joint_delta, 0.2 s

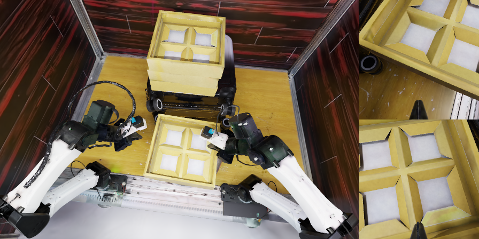R joints 39 47 53 -61 -19 -29, 129 -130 216, 22 59 -78, 95 -29 4, 0. L joints -25 44 49 -59 30 36, 144 144 210, 24 -66 -71, -94 -34 0, 0. Camera -132 -25 914, 46 3 -89, 8 -100 1

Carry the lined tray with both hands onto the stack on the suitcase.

R378440485425431430500
